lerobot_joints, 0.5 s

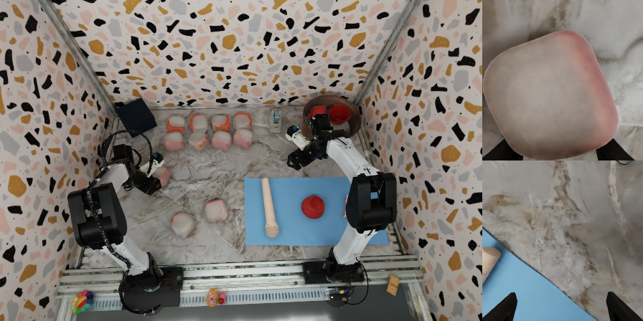R joints 5 106 80 -47 -16 -28, 402 -223 99, 25 30 -92, 59 -80 -10, 83. L joints 13 104 61 -36 15 47, 350 345 28, 25 -21 -95, -58 -82 3, 61. Camera -89 21 978, 49 -3 -87, -4 -100 1
{"right_j1.pos": 4.9, "right_j2.pos": 106.4, "right_j3.pos": 79.9, "right_j4.pos": -46.9, "right_j5.pos": -16.0, "right_j6.pos": -27.7, "right_grip.pos": 88, "left_j1.pos": 13.4, "left_j2.pos": 103.6, "left_j3.pos": 60.9, "left_j4.pos": -35.8, "left_j5.pos": 14.8, "left_j6.pos": 47.2, "left_grip.pos": 65}

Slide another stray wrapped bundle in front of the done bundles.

{"right_j1.pos": -1.4, "right_j2.pos": 93.2, "right_j3.pos": 67.6, "right_j4.pos": -47.2, "right_j5.pos": -11.0, "right_j6.pos": -18.6, "right_grip.pos": 90, "left_j1.pos": 3.3, "left_j2.pos": 108.9, "left_j3.pos": 67.7, "left_j4.pos": -30.8, "left_j5.pos": 7.8, "left_j6.pos": 23.9, "left_grip.pos": 64}
